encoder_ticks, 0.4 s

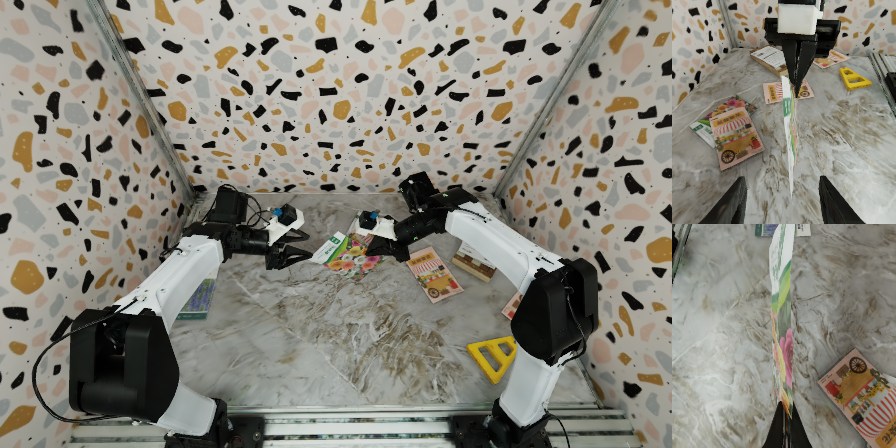R joints 22 111 98 -57 -41 -60, 358 -34 193, -1 70 -71, 100 1 -1, 3. L joints -6 91 70 -34 61 52, 345 121 235, 18 -90 -39, -98 -19 0, 50. Camera -55 61 795, 64 -2 -77, -1 -100 1
2302,3309,3162,1399,1585,1366,3,1976,3085,2841,1660,2743,2638,50

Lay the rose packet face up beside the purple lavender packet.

2302,3309,3162,1400,1585,1366,0,1960,3090,2832,1695,2732,2612,50
